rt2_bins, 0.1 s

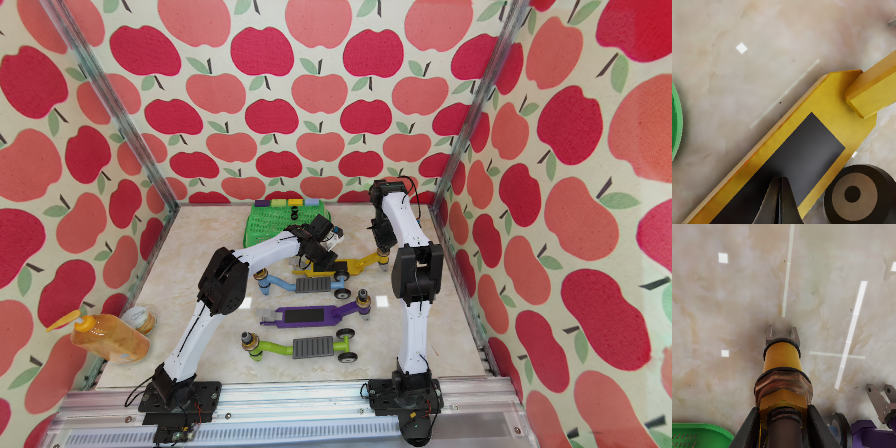R 406 -275 137, -1 -12 -99, -99 -13 3, 30. L 403 -101 33, 16 -44 -88, -67 -71 23, 0. Camera -142 -90 879, 66 -3 -75, -2 -100 2

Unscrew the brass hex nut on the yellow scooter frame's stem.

0 128 128 127 128 132 156 203 128 128 128 128 128 128 255
